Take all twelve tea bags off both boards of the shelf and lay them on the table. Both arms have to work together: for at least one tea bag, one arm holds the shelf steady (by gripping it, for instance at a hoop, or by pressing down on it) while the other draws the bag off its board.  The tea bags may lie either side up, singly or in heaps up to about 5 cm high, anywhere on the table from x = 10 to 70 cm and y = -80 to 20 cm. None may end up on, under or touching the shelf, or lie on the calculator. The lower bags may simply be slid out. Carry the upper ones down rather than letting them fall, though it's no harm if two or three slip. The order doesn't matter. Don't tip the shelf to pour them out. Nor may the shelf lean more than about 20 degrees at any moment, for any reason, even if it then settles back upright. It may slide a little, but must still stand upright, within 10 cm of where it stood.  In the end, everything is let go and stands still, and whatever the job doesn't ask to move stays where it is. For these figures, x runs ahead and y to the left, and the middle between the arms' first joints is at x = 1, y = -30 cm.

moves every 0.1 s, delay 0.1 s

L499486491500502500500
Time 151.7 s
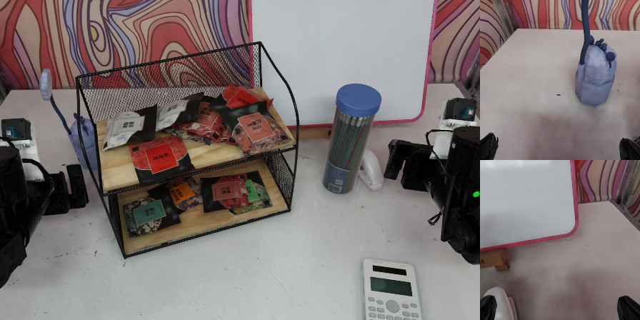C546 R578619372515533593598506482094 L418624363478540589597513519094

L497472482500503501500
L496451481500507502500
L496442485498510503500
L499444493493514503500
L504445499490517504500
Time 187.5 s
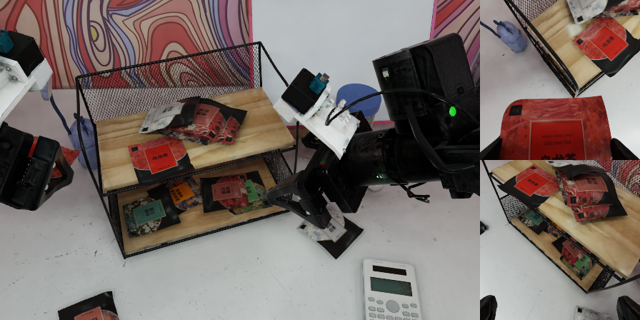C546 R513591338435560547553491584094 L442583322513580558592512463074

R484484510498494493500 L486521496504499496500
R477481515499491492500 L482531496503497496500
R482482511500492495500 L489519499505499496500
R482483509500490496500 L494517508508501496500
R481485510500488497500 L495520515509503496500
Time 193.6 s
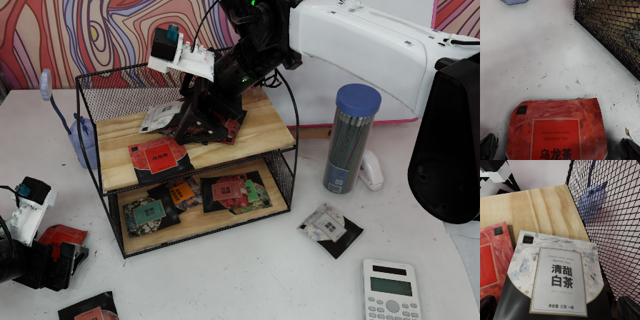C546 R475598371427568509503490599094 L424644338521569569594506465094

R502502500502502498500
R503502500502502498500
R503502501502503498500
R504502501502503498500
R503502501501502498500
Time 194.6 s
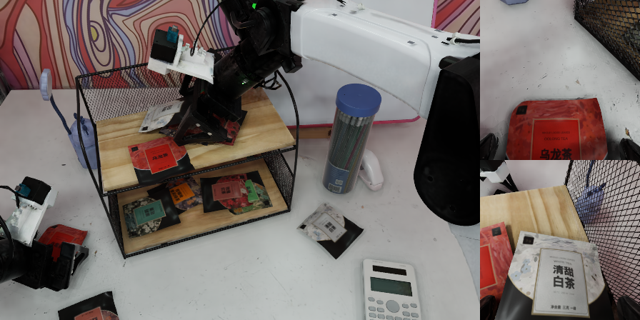C546 R474598371427568511504487599094 L424644338521569569594506465094

R501501499
hold
R501501500499500499473
R501501499499500499473
R500501500499500500485
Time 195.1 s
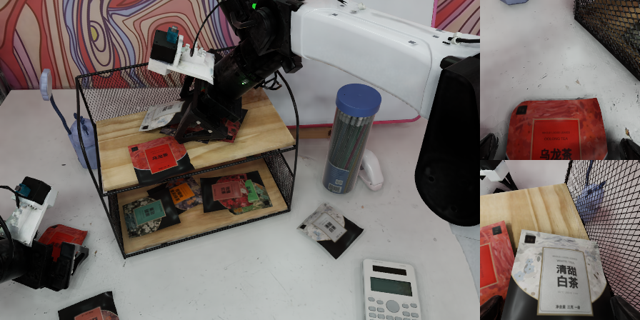C546 R475598371428568512504488599078 L424644338521569569594506465094

R500501500499500500494
R500500500499500500495
R499500500499499500495
R500500500499499500505
hold
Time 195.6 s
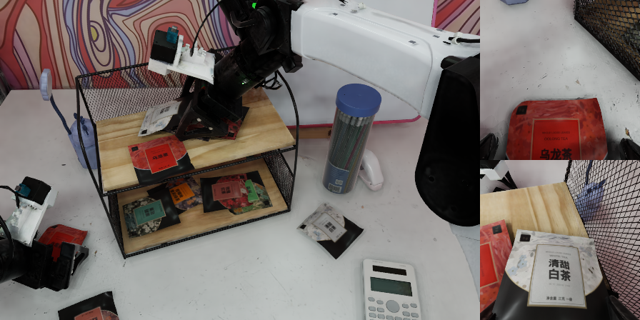C546 R475598371429569512505487599073 L424644338521569569594506465094

R498502500
R498501501
R497501501
R497501501
R498501500
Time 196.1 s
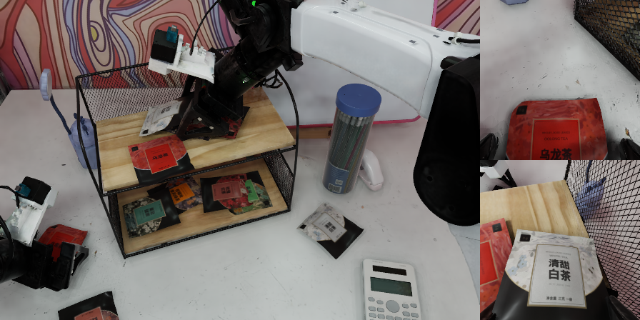C546 R475598371429570512505488599073 L424644338521569569594506465094

hold
hold
hold
hold
hold
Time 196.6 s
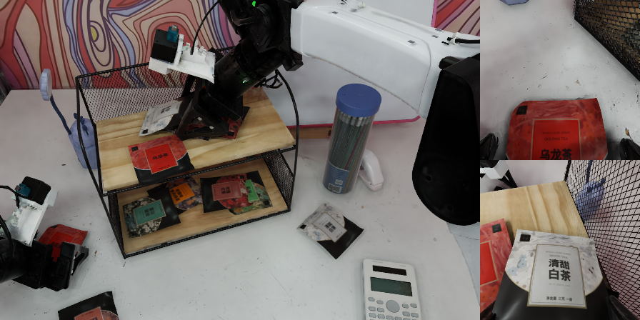C546 R475598371429569511504488599073 L424643338521569569594506465094

hold
R500495499
R502489498
R504479497 L499489498
R505470495 L499479496
R511458488501502501500 L498462492
R517453480501504501500 L499454488
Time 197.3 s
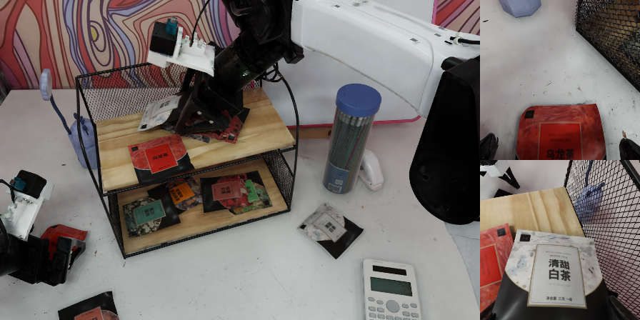C546 R475595371429569511504488599073 L423638339520566572594509466094

R522461474500505500500 L502459481495499498500
R525461472501507501500 L505468476492499497500
R524464473503507502500 L507478472490499496500
R518471482504507502500 L506490476489499496500
R516477485505507503500 L506485479491499496500
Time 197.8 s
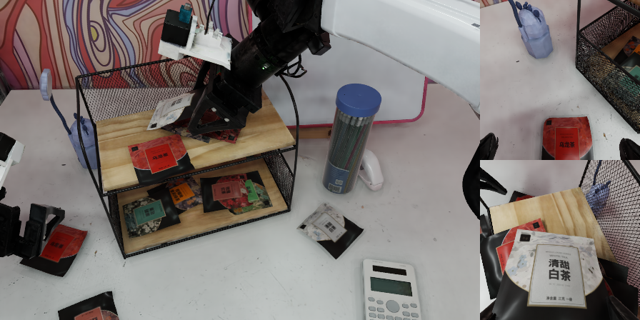C546 R482588362430571511507492599073 L423616338519561577594513467094

R517481484505507503500 L506480481493498497500
R520482479504507502500 L506470482495498497500
R516476485506506503500 L505475485496498497500
R517475484507506504500 L506477486495498498500
R520480481507506504500 L509479486493498498500
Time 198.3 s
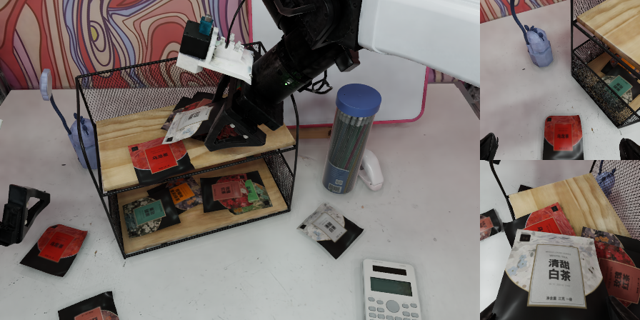C546 R489588354431571514513492599073 L424603334519561577594512468094

R524485475505506504500 L511471487494498498500
R519482482506505504500 L507476489496497498500
R521483484507504505500 L509478493494498499500
R524489483507503506500 L514480496492499500500
R530496477505502506500 L519472500493500500500
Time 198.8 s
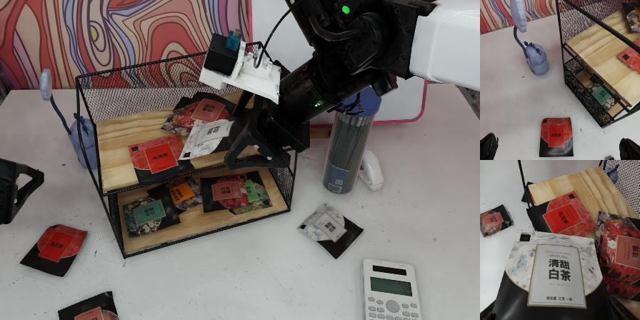C546 R497588345430570517516491598073 L429589332521561577594511466094

R522491482505500506500 L512482501494498500500
R518492487507499509500 L513490505492497501500
R518498490508497510500 L517494510489498502500
R523508487507497511500 L525486516490500503500
R517501491507497510500 L516490514493498503500
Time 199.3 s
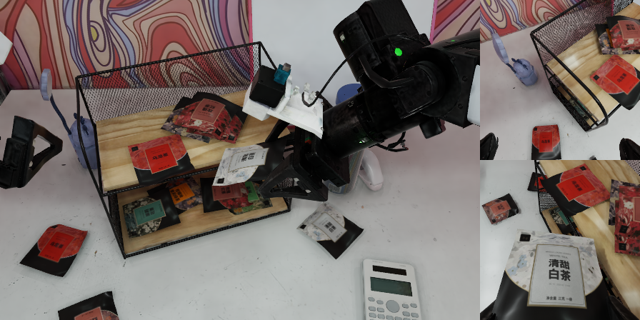C546 R507595338428567518519493598073 L438578335524564573591510460094

R514499494509498511500 L516498514492496503500
R515502497510499512500 L518500514492495503500
R521510497509500513500 L527496521492496504500
R516504499508500511500 L519499518493495503500
R514503503510500511500 L519505516494492504500
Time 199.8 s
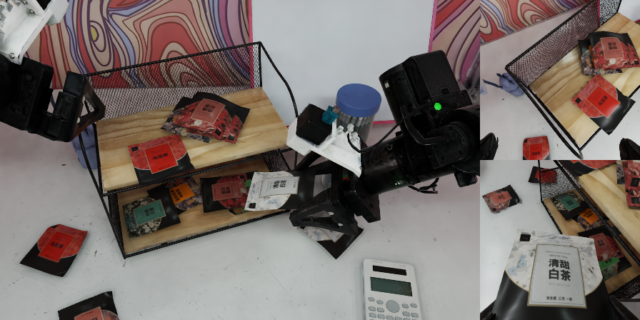C546 R517605335423560520522495597073 L450573343525570567590510457094

R514504505511501511500 L521509515493490504500
R520512505510503511500 L530509518493490504500
R516506505509503509500 L520509516494490504500
R514504510510504508500 L518512515494490504500
R516506514510505508500 L520514514494491504500
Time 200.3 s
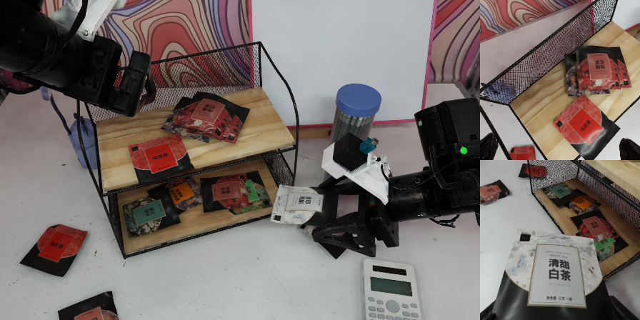C546 R525613336419552527528494596073 L462574350520574564591510460094

R521515517509507507500 L529515517493492505500
R517511513507506506500 L523516513493493504500
R514510515508506505500 L520520512493494505500
R513510518508506504500 L520522511493494505500
R516516520507508504500 L525523514493496505500
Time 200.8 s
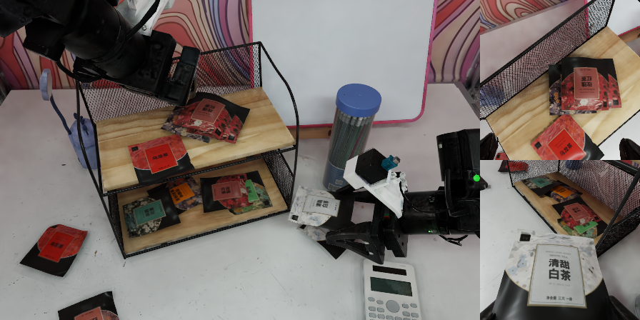C546 R533622341419546537538492592073 L474578356516579560592510463094

R513512517506507503500 L521523511493496505500
R508509513506505502500 L512526508494496505500
R504505512507503502500 L506525505495496504500
R503507509506502502500 L504524504496497504500
R503507507504502501500 L505523505497497504500
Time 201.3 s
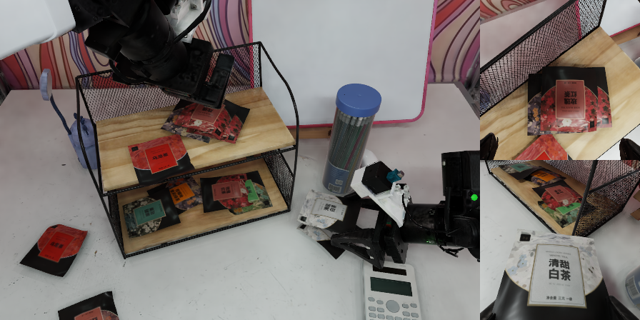C546 R537631345421544543544491589073 L481584360514582555593509463094

R502503506504502501500 L505522505498498503500
R502500506505502501500 L505520505498498503500
R502501505504502501500 L504519504498498503500
R502502503503502501500 L503521503498498504500
R502501504502502501500 L504521503498498504500
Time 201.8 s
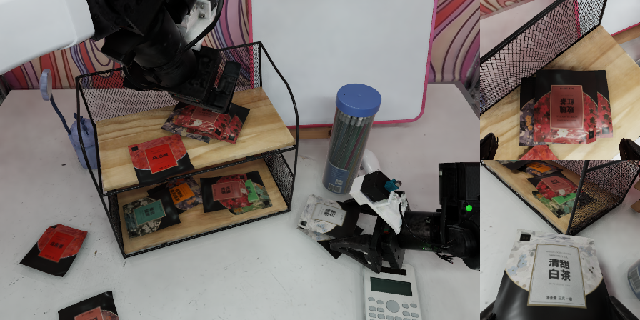C546 R538636346422543545545490589073 L483588362513583554593509463094

R503501504502502501500 L504521502498498504500
R502499503 L502520501497498504500
R502497502 L500519501497498504500
R501496502 L498516500498498504500
R501497501 L498514499498498503500
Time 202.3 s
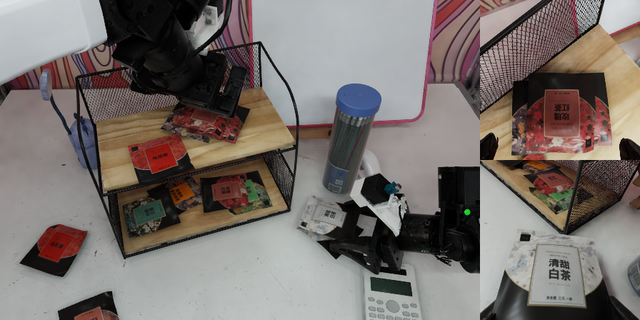C546 R539637347422542546546490588073 L485590363513583554592509463094

R501497501 L498514499498498503500
R501497501 L498514499498498504500
R501497501 L498512499498498503500
R501497501 L498509499499498503500
R501497501 L498506499
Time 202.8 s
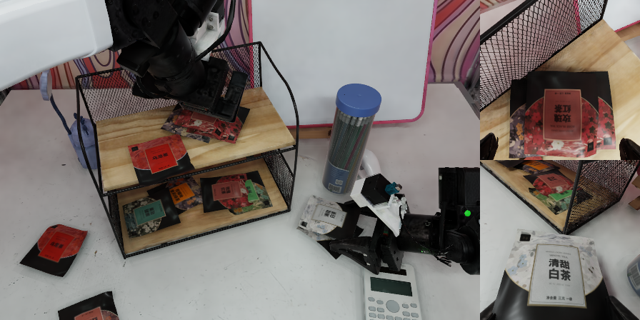C546 R539637347422542546547490588073 L485593363511584553593510464094

R501497501 L499502500
R501497502
R500497502
R500498502
hold
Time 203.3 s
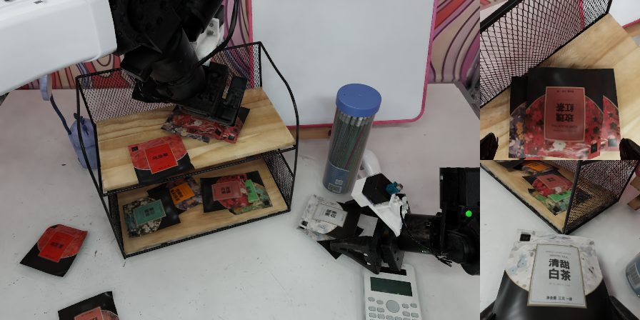C546 R539637347422542547547490588073 L484594363509585553593512465094

hold
hold
R500499500501500500522 L502501502
R500499500501500500522 L503503504
R500499500501500500514 L505504505
L506503506
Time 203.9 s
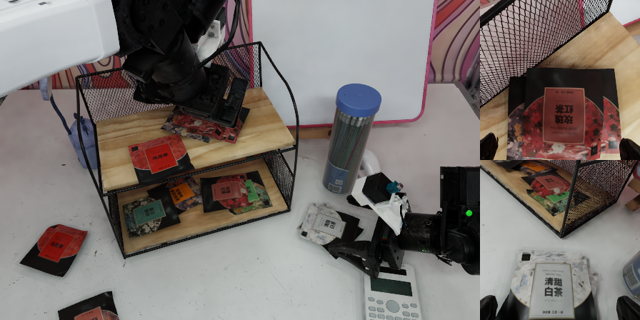C546 R539636348422542547547488587093 L485595363509585552593512465094

L505500506501501499500
L504499506
L503499506
L503500506
L503503505
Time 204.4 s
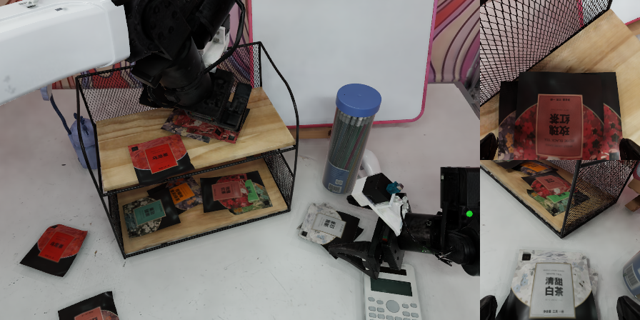C546 R539636347422541548547488587094 L486597365509585552593512465094

L501507504
L500510503
L499512503
L499511503
L499511504
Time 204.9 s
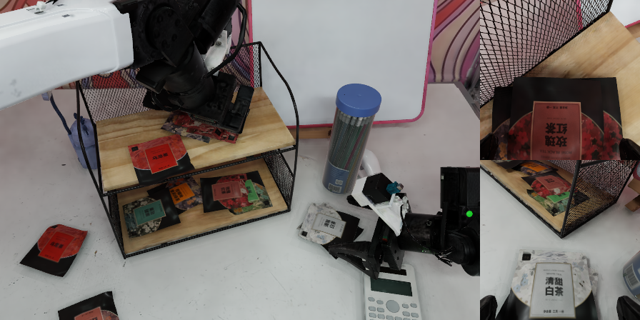C546 R539636347422541548547488587094 L487600366509584553593512465094

L499510504
L499511504
L499511503
L498510501
L497510499
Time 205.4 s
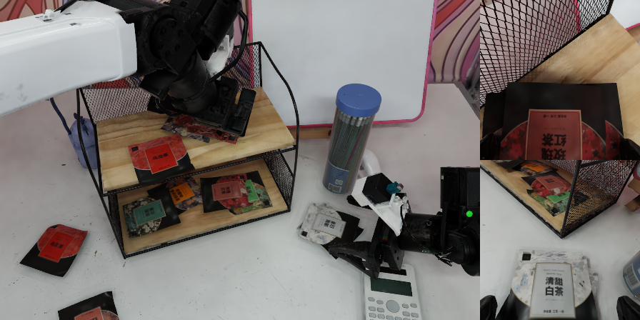C546 R539636347422541548547488587094 L488601367511583554593511465094

L496510498497501501500
L496510498497501502500
L496510498497501502500
L496509497497501502500
L500500500500500500500
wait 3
L500500500500500500474
L500500500500500500474
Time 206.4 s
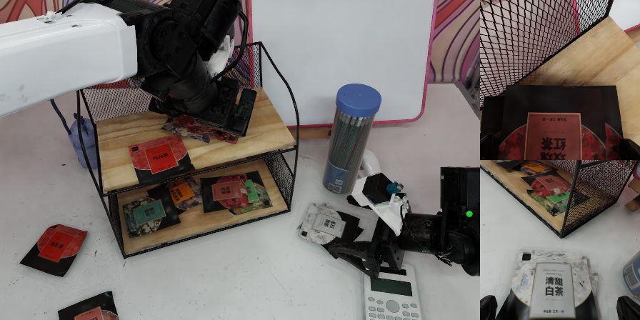C546 R539636347422541548547488587094 L488602367511583555593510465088

L499501499500500501485
L498501499499500501494
L498501499500500501494
L498501499500500501494
L498501499499500501504
L498501499
hold
L498501499
L498501499
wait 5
L499494498
L499487498
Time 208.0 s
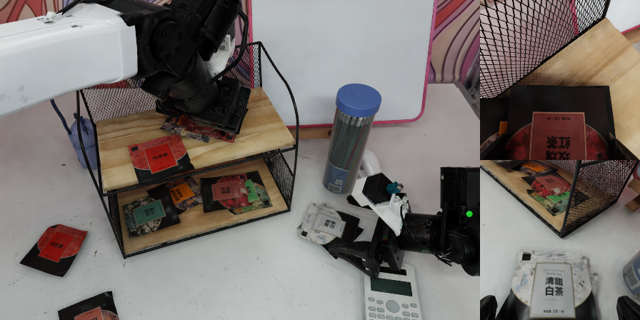C546 R539636347422541548547488587094 L488601367512583555593510464074

R502490499 L500477496
R504479498 L502469496
R504462497499501499500 L494453493503502497500
R503453497498502499500 L486439491504504495500
R497454499494505497500 L477441486504506494500
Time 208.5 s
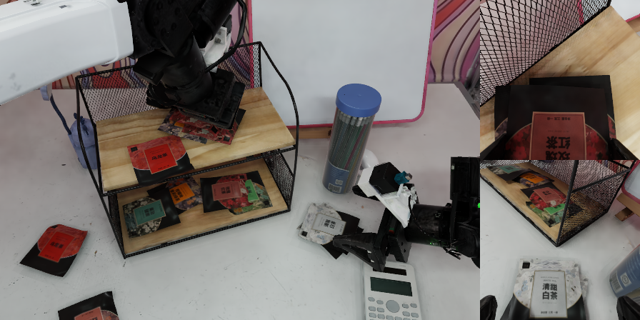C546 R540627347423540550549486586094 L485597364507587550592514463073

R492461501490509496500 L471441482505507492500
R488469501486512495500 L471444479505508491500
R491483500486511496500 L483457483505507492500
R494484503486513495500 L484469483504508493500
R494482505486515495500 L482475481504508493500
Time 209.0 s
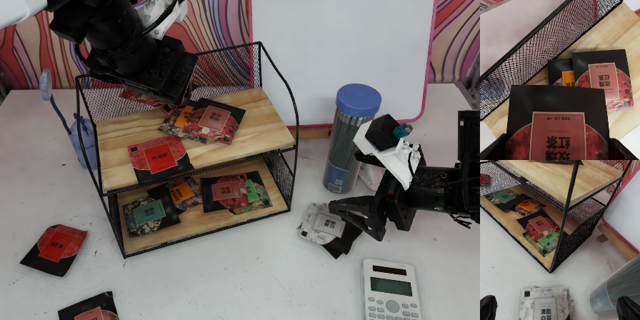C546 R537610348429544555555485582094 L471583358510587548590512459073

R489473506487516494500 L474473479504508493500
R493476506491514495500 L482468485507507492500
R495478507491516496500 L483467484509506491500
R496481506489517495500 L483472482509506491500
R491475507489518495500 L476475478508506491500
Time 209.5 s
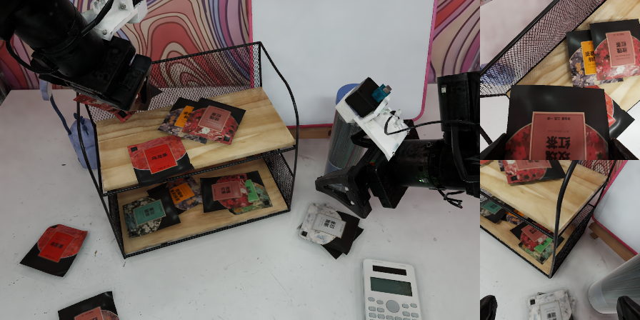C546 R533601349440554559566491575094 L459580351513588545589510455073

R493475507493514496500 L483473486509505491500
R495478507493516497500 L484474485510504491500
R495483506491517496500 L484478483511503491500
R489478507490518496500 L478482479510502491500
R492481507493514497500 L484479486511501491500
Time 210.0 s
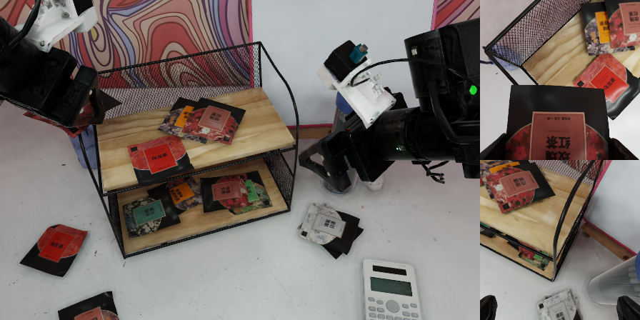C546 R528591350452561563577494564094 L446578342516588545589507455073

R494483508493516498500 L486481487512501491500
R493486506493518498500 L485489485511500492500
R486481508493519499500 L478494482510499492500
R489483507495515499500 L486487490512500493500
R491485508496516501500 L490494494510501494500
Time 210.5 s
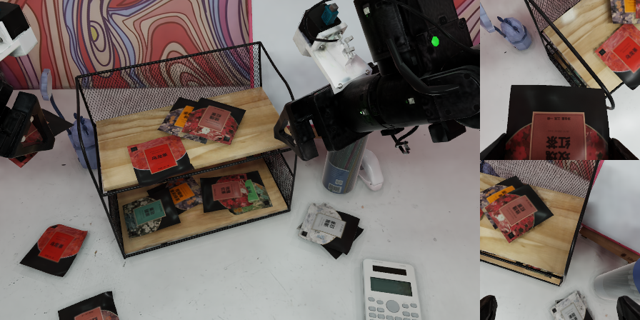C546 R521583352463566565586497552094 L434580333516587547592503462073

R489486508496518501500 L492505496508501494500
R482483508496519502500 L487516495505499495500
R485486507497515502500 L492506501508500496500
R487488509498516502500 L497506508511501496500
R486490510497518502500 L500510513512501497500
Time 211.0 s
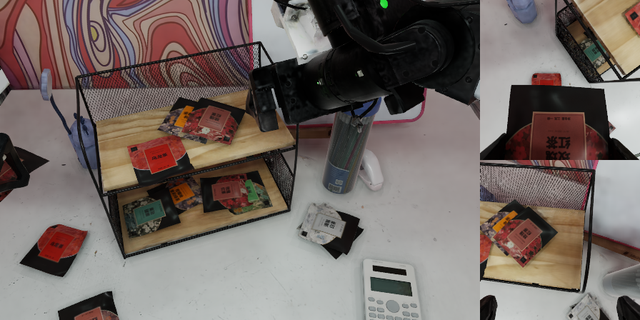C546 R514578354472568568593502537094 L427590326516589542594499466073

R478488512497519503500 L497521514510499497500
R483491509498515503500 L499510516511499498500
R489497510498516502500 L499510521513499498500
R492500511497517501500 L499512524514498498500
R486500515497519501500 L498522524513497498500
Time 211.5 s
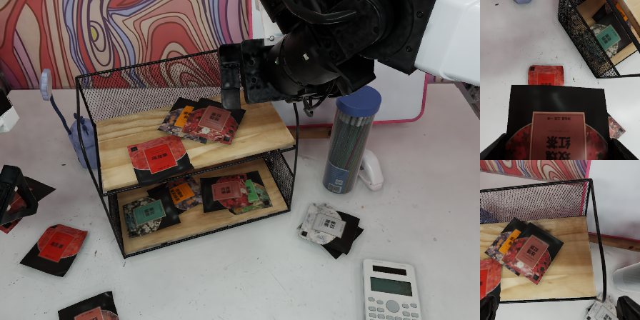C546 R507575356480569569598508520094 L425603325516591539595497468073

R488501511497515500500 L499511523513498498500
R492506511497515499500 L499511526514497498500
R494507511496516499500 L498514529514496499500
R491507514497518499500 L498525528512495498500
R493507511497515499500 L498515526512496499500
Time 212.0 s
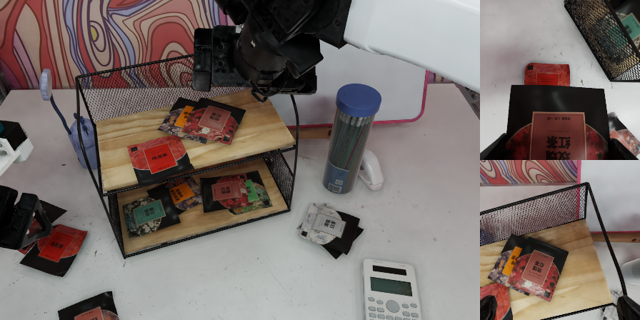C546 R501575361490572569599511502094 L424617326516591538596496471073

R495514510496515498500 L498513529513496499500
R496516511496516498500 L498514531515496499500
R493516513497517498500 L499522529513496499500
R495516510497514497500 L499516526513497499500
R498521507497511496500 L499508529514497499500
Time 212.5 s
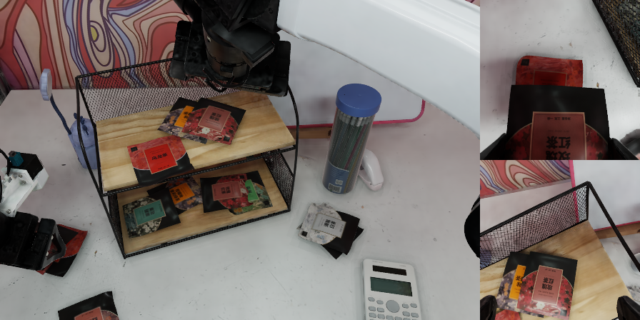C546 R496579366500575566598514484094 L424632327514592536597495475073

R500522505498509496500 L500503530516498499500
R500520507499508497500 L500504528514498499500
R498519508500507497500 L501503524513498499500
R498516508500506497500 L501499525513498499500
R499513507501505497500 L501496524513499499500
